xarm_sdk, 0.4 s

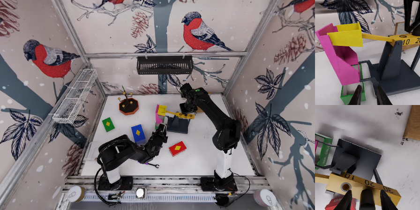R 401 -140 186, 24 4 -97, 22 -98 2, 40. L 312 16 131, 94 -30 -15, -31 -95 -6, 20. Camera -121 34 899, 64 2 -77, 1 -100 -2
right.set_servo_cartesian([401.5, -139.6, 185.8, 178.9, -14.2, 12.8])
right.set_gripper_position(372)
left.set_servo_cartesian([312.0, 16.0, 130.9, -157.7, -80.8, -40.1])
left.set_gripper_position(187)

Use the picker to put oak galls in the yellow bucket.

right.set_servo_cartesian([385.2, -151.4, 231.3, 178.9, -16.0, 14.2])
right.set_gripper_position(375)
left.set_servo_cartesian([261.8, 45.3, 114.4, -163.0, -69.0, -64.0])
left.set_gripper_position(358)
